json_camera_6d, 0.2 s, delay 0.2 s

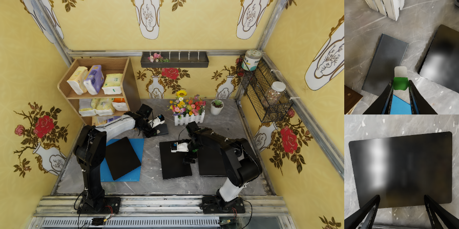R 67 237 891, -42 61 68, -5 -76 65, 88. L -113 115 960, 35 41 84, 54 64 -54, 28. Camera 882, -1 -64 -77
{"right": {"position": [0.067, 0.237, 0.891], "rotation": [-0.906, -0.234, -0.351, -0.055, -0.760, 0.648], "gripper": 0.088}, "left": {"position": [-0.113, 0.115, 0.960], "rotation": [0.766, -0.643, -0.004, 0.538, 0.644, -0.543], "gripper": 0.028}}

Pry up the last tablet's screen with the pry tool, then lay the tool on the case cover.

{"right": {"position": [0.067, 0.237, 0.891], "rotation": [-0.906, -0.234, -0.352, -0.055, -0.760, 0.647], "gripper": 0.089}, "left": {"position": [-0.107, 0.084, 0.993], "rotation": [0.678, -0.730, 0.082, 0.667, 0.564, -0.487], "gripper": 0.000}}
